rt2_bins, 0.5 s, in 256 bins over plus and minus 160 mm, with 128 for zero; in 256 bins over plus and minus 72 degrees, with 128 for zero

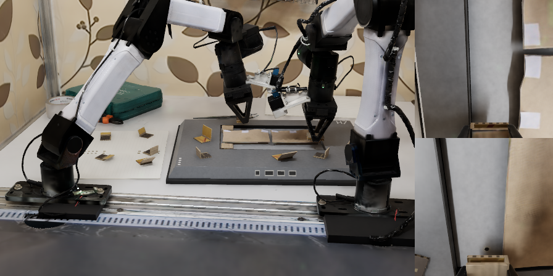R 266 -216 65, 7 5 -100, 100 6 7, 26. L 370 -48 65, 3 -24 -97, -100 -7 -2, 28. Camera -973 -93 534, 93 10 -37, 10 -99 0

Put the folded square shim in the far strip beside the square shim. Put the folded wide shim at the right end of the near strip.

0 124 127 118 126 133 129 191 126 128 116 129 131 128 186
